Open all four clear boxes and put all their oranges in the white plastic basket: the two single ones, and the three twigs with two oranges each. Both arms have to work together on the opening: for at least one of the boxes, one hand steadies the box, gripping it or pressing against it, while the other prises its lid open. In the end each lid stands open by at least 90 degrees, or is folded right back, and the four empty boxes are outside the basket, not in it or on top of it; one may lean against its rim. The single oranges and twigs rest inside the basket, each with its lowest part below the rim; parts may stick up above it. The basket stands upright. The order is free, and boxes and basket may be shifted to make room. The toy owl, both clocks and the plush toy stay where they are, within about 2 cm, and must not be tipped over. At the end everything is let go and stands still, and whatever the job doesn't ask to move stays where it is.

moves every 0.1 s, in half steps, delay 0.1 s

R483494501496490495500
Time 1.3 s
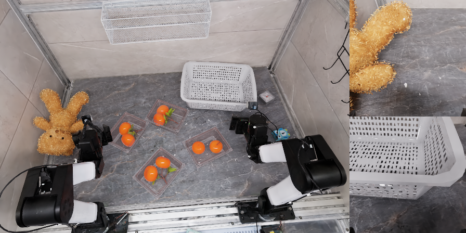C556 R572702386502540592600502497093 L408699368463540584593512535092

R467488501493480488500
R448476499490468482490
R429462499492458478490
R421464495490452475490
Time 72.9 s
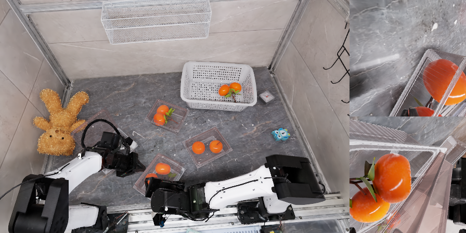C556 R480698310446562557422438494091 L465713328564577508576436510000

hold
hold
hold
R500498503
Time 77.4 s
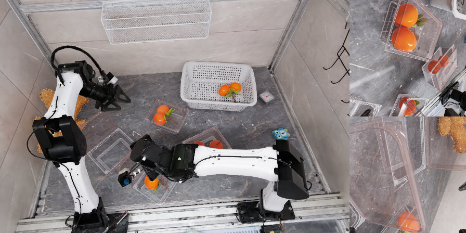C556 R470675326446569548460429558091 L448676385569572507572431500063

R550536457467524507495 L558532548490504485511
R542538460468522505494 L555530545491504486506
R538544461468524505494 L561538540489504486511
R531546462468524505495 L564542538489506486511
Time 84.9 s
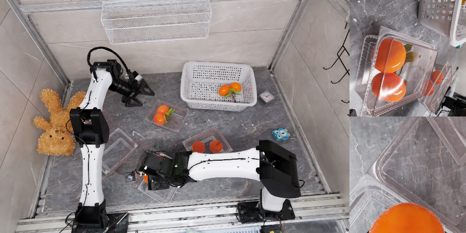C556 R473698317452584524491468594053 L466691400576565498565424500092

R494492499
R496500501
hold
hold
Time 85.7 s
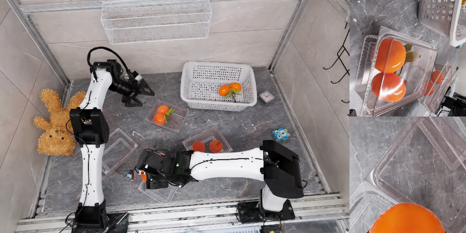C556 R472696317450583525492467594053 L466691400576565498565424500092

R505476516499502498500
R508446535500506500500
R517414561500512500500
R527398584500516500500
R541404598500520500500
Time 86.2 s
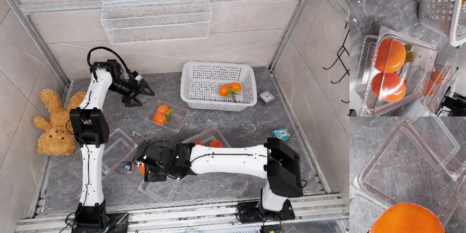C556 R471687324449581527497466594053 L466691400576565498565424500092

R548420603500520497500
R548452590498516494500
R542472580496514493500
R537488571495512491500
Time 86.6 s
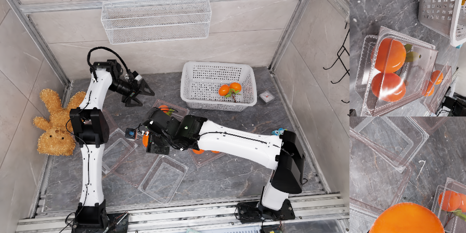C556 R475672342449578536511464593053 L466691400576565498565424500092

R524504545495506491500
R522514549495506491500
R524522558495508491500
R524518573495510494500
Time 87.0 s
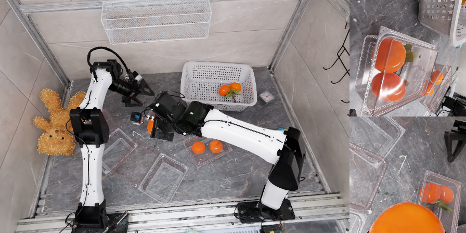C556 R479668352451578540517464592053 L466691400576565498565424500092

R521516560495510494500
R521514558496508495500
R522516559496508495500
R527516571496510495500
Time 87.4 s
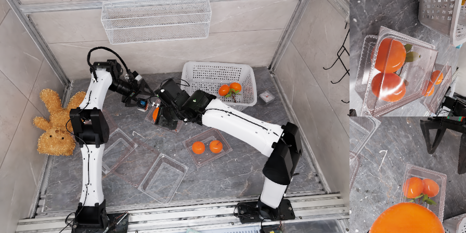C556 R483667364454577544524464590053 L466691400576565498565424500092

R521520558496508495500
R527520558496508495500
R528520557496508495500
R531516570496510498500
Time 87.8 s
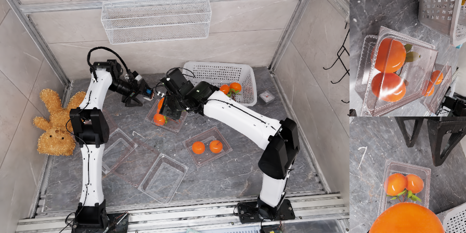C556 R488666375457577548531463588053 L466691400576565498565424500092

R527518555495508497500
R533522556496508495500
R534522555496508495500
R540522565495508497500
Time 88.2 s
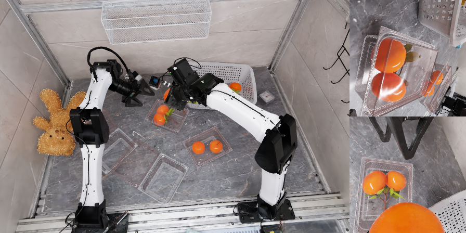C556 R494666385460576551537462585053 L466691400576565498565424500092

R530522553495506497500
R537522555495508497500
R540524552495508497500
R545522561496508498500
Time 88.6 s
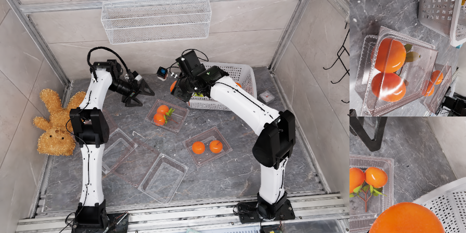C556 R500665396462575555542461582053 L466691400576565498565424500092

R536524548495506497500
R542524551495508497500
R543524550495508497500
R551524559496508498500
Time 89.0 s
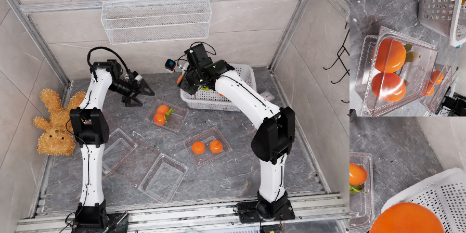C556 R507665404465574558547461579053 L466691400576565498565424500092

R541528544495506497500
R545534546495506497500
R545536549496506498500
R550536558496508498500
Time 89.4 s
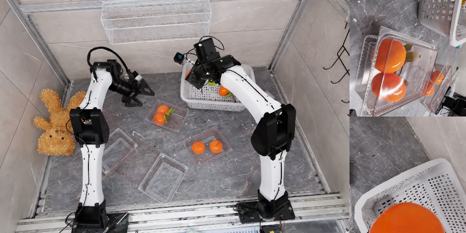C556 R516666412469574560552460576053 L466691400576565498565424500092

R536532548497506500500
R540534552500508500500
R540540552500506500500
R548548562500508500500
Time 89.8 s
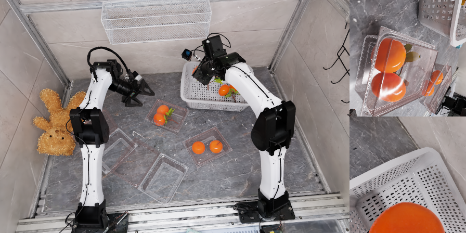C556 R524668420473573562556459572053 L466691400576565498565424500092

R536546551
R536554551498506501500
R532556552501504502500
R535564559501504502500
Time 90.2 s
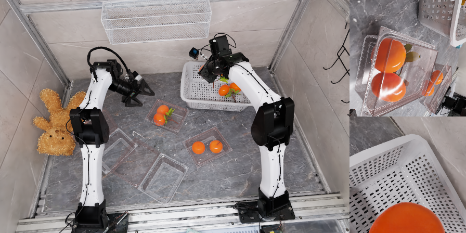C556 R531673427476573564560459569053 L466691400576565498565424500092

R527562545
R529576541497502500500
R523582538500502500500
R523590541500502500500
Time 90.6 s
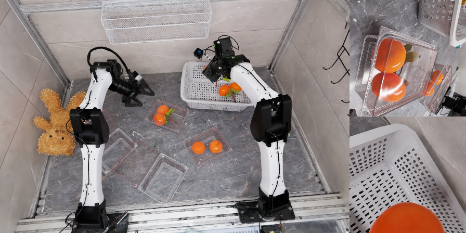C556 R536680434478572566562458566053 L466691400576565498565424500092

R523610535
R520616530
R515606519496500501500
R506588513
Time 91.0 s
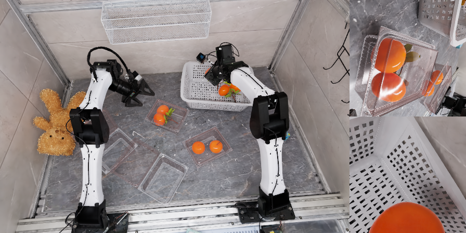C556 R540691438480572566563458565053 L466691400576565498565424500092

R502572509
R501564507
R502558506
R504560502
